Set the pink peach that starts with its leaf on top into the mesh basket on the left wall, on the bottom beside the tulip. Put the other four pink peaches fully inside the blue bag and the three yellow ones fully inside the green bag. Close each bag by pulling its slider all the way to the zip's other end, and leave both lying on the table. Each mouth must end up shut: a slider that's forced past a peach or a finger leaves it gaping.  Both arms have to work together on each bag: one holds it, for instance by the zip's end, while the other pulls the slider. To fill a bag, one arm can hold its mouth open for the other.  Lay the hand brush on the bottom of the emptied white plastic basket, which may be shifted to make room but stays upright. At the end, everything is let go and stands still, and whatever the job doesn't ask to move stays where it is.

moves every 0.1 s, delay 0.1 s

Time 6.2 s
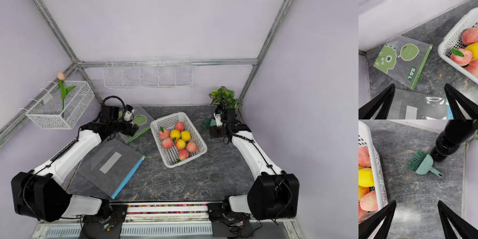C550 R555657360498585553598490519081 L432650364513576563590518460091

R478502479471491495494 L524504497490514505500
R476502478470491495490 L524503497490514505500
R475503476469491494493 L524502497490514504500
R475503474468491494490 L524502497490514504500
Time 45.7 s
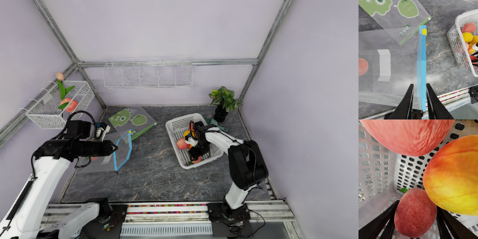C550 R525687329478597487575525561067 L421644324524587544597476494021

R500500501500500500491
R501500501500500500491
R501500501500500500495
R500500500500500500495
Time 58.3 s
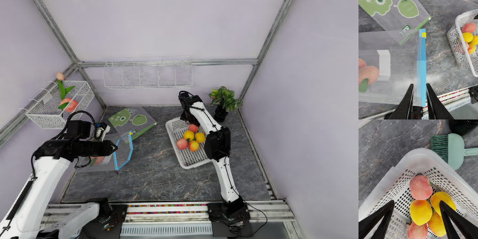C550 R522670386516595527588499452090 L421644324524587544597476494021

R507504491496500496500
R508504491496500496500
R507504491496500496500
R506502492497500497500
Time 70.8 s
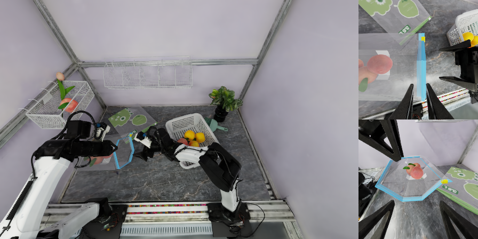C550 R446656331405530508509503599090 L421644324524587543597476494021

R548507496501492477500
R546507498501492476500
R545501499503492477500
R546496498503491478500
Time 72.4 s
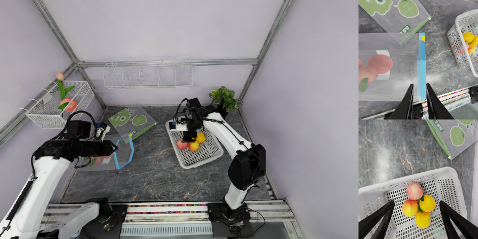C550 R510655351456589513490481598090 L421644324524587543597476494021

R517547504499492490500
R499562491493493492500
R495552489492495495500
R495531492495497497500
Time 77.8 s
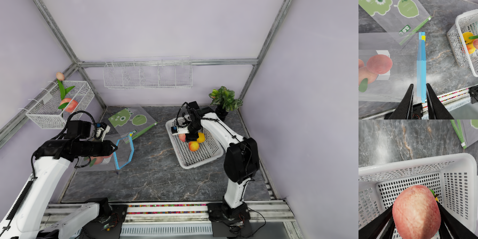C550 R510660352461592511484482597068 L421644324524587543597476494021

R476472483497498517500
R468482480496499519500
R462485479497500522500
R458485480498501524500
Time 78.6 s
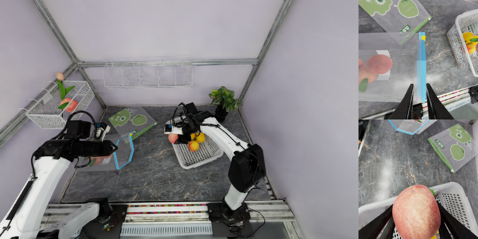C550 R492656343435576506491485599068 L421644324524587543597476494021

R456477488501502527500
R456474489501502527500
R457473489502502527500
R457471490502502528500
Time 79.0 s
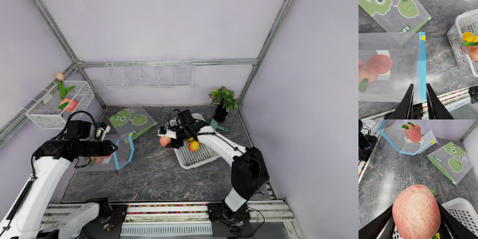C550 R480656338422562506497487599068 L421644324524587543597476494021

R459470490502502528500
R459469489501502528500
R460467489502502528500
R461468488501502528500
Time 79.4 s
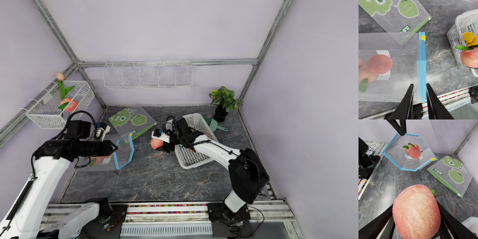C550 R467655334411546508503490599068 L421644324524587543597476494021

R463471488500502527500
R463480490498503524500
R462490492496503521500
R459501497496504516500
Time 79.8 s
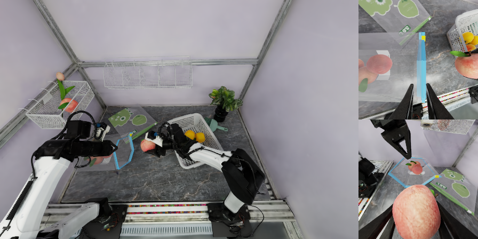C550 R455651328404528507506495600068 L421644324524587543597476494021

R457506501496504513500
R456506506498504510500
R455500509500504509500
R457493511503503509500
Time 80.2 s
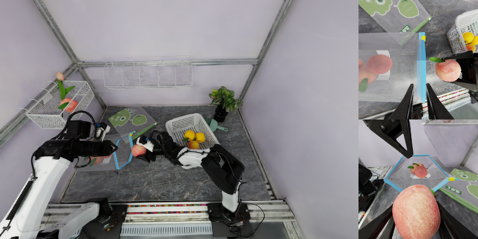C550 R441660326403524506507503600068 L421644324524587543597476494021

R459493510504503508500
R461497509504503506500
R461501508503503505500
R461502507503502505500
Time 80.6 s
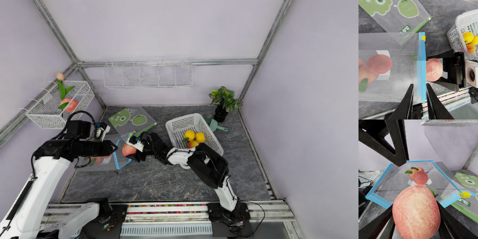C550 R428662328402521506507503600068 L421644324524587543597476494021

R461502506503501505500
R475499506503501504500
R488497505502502503500
R497495504502502502500
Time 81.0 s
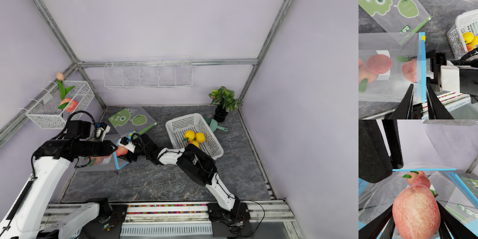C550 R419664328402519506506501600068 L421644324524587544597476494021

R499495505502502502500
R499494504502502502500
R499494504502502503500
R498494503502501503500
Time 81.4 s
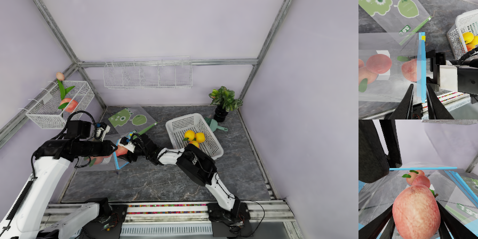C550 R419664329402519507507501600068 L421644324524587544597476494021

R498494503502501503500
R499495502
R499497501
hold
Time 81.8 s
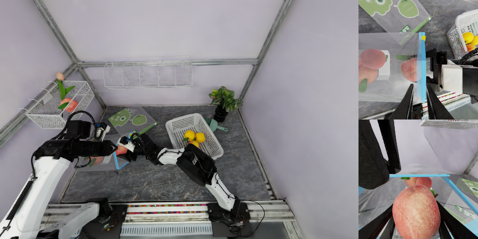C550 R418663329402517508508500600068 L421644324524587544597476494021

hold
R500502500
R500502500
hold
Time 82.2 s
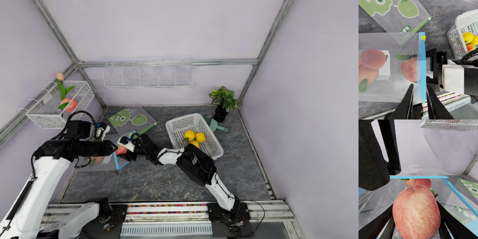C550 R418663329402516508508500600068 L421644324524587544597476494021

hold
hold
R500501500499500499523
R500501500499500499523
R500501500499500499514
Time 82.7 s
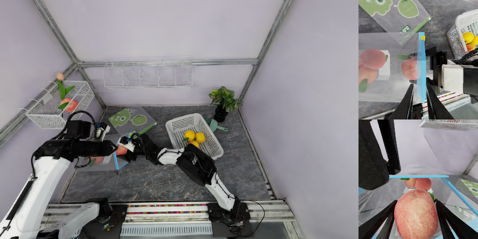C550 R418663329402516508508500600090 L421644324524587544597476494021

hold
R501502499
hold
hold
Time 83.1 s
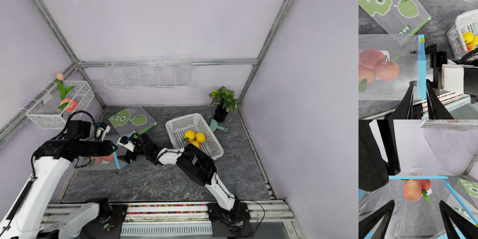C550 R418663329402517508508500600090 L421644324524587544597476494021

hold
R518493497500499500500
R536485495501498501500
R551478497500500502500
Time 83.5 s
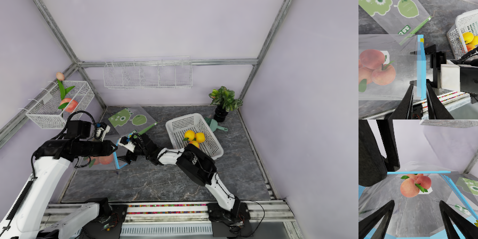C550 R421667328402521507508503600090 L421644324524587544597476494021

R555462504501503505500
R542457512490509509495
R530465514478513511495
R518481517463517511491
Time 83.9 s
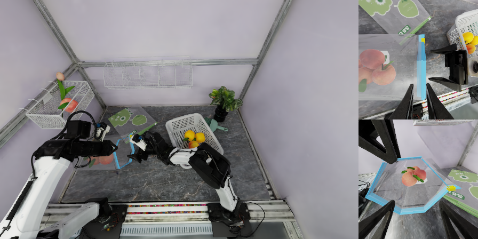C550 R436659332403519514516512598086 L421644324524587544597476494021

R514493520453520510491
R512495523448523510491
R512496525445525510491
R513496527443526509491
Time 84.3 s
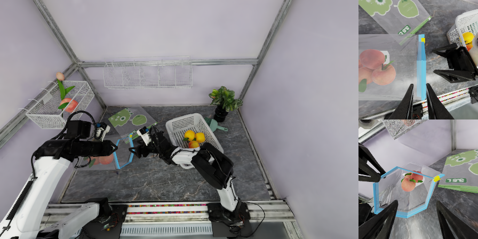C550 R438660336405522524532557576073 L421644324524587544597476494021

R512493528443527510491
R509482529445526513491
R507475529447526516491
R506476520463519513491
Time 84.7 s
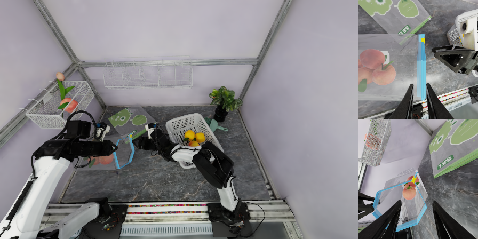C550 R439660345411530533539589524059 L421644324524587544597476494021

R506482512478512508491
R506488505490506504491
R505487504496504503491
R505483504500503503491
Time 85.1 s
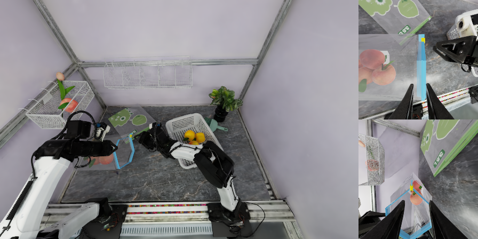C550 R439660347412534535537593502046 L421644324524587544597476494021

R504481504502502503491
R504482504503501503494
R503484503503501503500
R501490502503500502500
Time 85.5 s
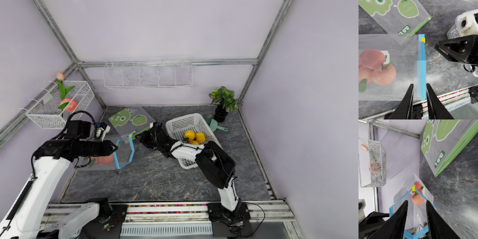C550 R441656348412532537535594501037 L421644324524587544597476494021

R499497500
R499500500
hold
hold
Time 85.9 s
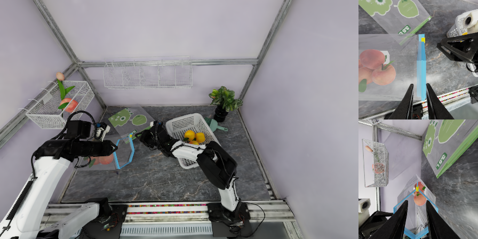C550 R441655348412531537534594502037 L421644324524587544597476494021

hold
R500502499
R500503499
R500504499
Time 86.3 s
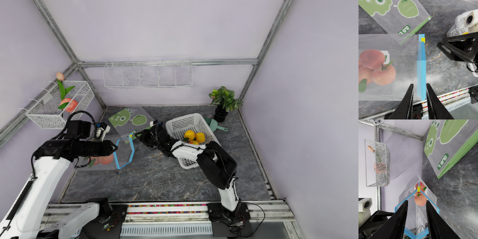C550 R440654348412529537533594503037 L421644324524587544597476494021

R500504499
R490509502499501497500
R480514506499502495500
R472515510500502495500
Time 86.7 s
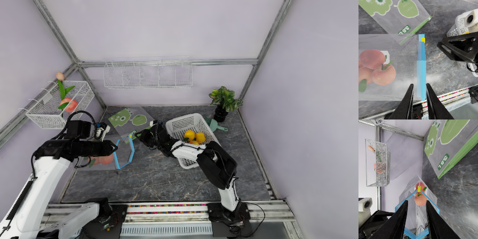C550 R439652350412528538533594505037 L421644324524587544597476494021

R469522508499501495500
R474528505497501494500
R478529506496501494500
R486524504497501495500
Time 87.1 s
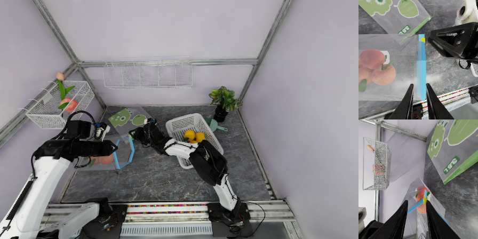C550 R430654353412529539533594506037 L421644324524587544597476494021

R492520502497501496500
R497518499497501496495
R497517499497501496495
R497517498497501496491
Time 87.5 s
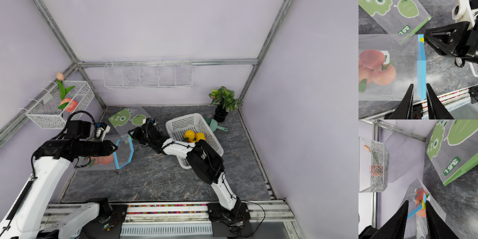C550 R429655353413529539534594506033 L421644324524587544597476494021

R496517498497501496491
R497516498497500496491
R498512499498500497491
R500506500499500499491
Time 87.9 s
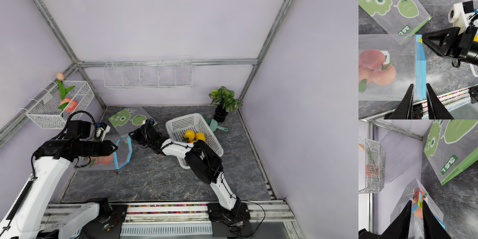C550 R428659353414533539537593504020 L421644324524587544597476494021

R500500501500500500491
R500498501500500501493
R500498500500500501494
R500498500500500501495
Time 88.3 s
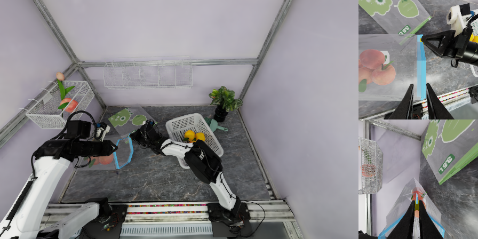C550 R429660353414533540538593503009 L421644324524587544597476494021

R499498499500499501495
R499498499500499500495
R499498499500499500495
R499498499501499500495
R499498499501500500506
R499499499
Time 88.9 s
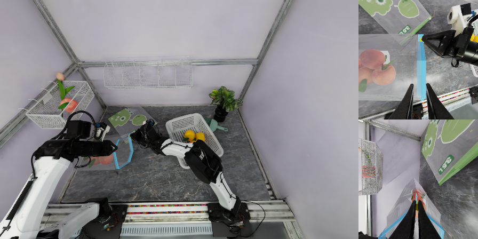C550 R429660353415534540538593503007 L421644324524587544597476494021

hold
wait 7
R498495506499499499500
R496490513497499497500
R493480517498500498500
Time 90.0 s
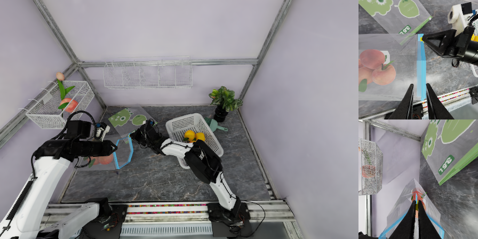C550 R428658355415534540539592503007 L421644324523587544597477495021

R493475516 L502499500
R492473509499500500500
R491472504499500501500
R493484494
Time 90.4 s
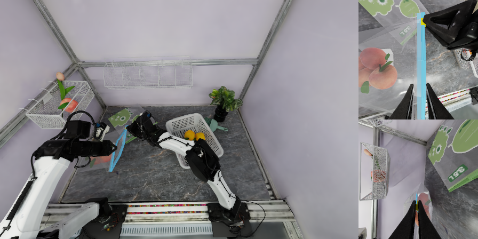C550 R424645360414531542536593506007 L421644324523587544597477495021

R496496487
R498506483496500498500
R498505481496499498500
R498503479496499498500
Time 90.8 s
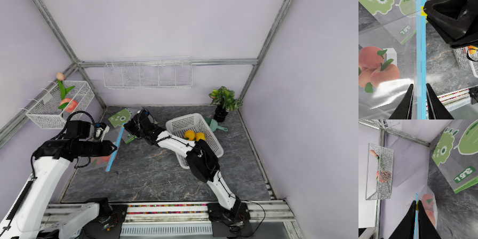C550 R423644359415531543537593506007 L420645324523587543597476496021

R499499479496498499500 L501498502
R499497478496498500500 L502498502
R500496477496497500500 L502498502
R499495476496497500500 L502498502
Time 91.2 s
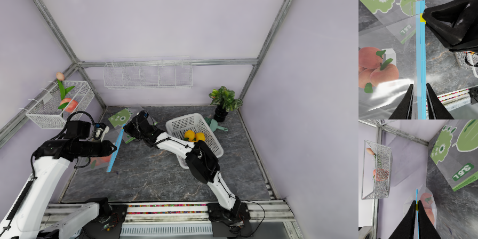C550 R423645356416532543538592506007 L420645324523588543597476497021

R499495478496497501500 L502498502
R499495481496497501500 L502498502
R499495483496497501500 L502498502
R499495484496497501500 L502498502
